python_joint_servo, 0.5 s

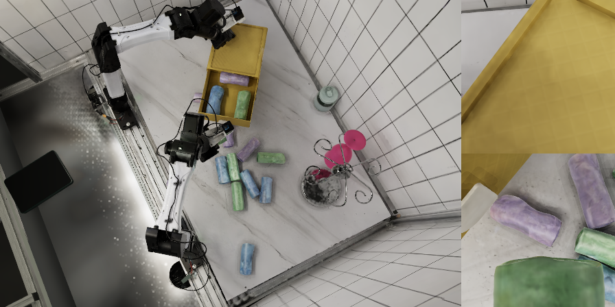R joints 51 88 87 -65 15 47, 251 -55 230, 45 15 -88, 7 -99 -13, 32. L joints -5 101 93 -39 0 0, 486 264 236, 69 -6 -73, -8 -100 0, 0. Camera 163 -364 1391, 10 20 -97, 89 -45 0
right.servo_j([0.894, 1.529, 1.510, -1.135, 0.268, 0.818])
right.gripper.move(0.032)
left.servo_j([-0.093, 1.755, 1.618, -0.676, -0.008, -0.001])
left.gripper.move(0.000)

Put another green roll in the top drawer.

right.servo_j([0.759, 1.942, 2.132, -1.118, 0.009, 0.042])
right.gripper.move(0.014)
left.servo_j([-0.093, 1.764, 1.617, -0.701, -0.012, 0.002])
